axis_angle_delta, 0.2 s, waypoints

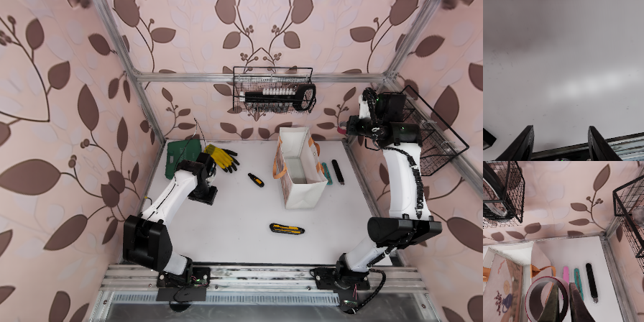R 451 -329 395, 82 0 -57, -3 -100 -5, 8. L 263 232 140, 8 -3 -100, -28 -96 0, 54. Camera -127 76 891, 62 1 -78, 1 -100 -1

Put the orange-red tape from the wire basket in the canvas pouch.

right position: -2.1 2.3 2.2; rotation: -0.37 -0.89 0.26 1.7; gripper: 0.0
left position: 0.0 0.0 0.0; gripper: 5.4
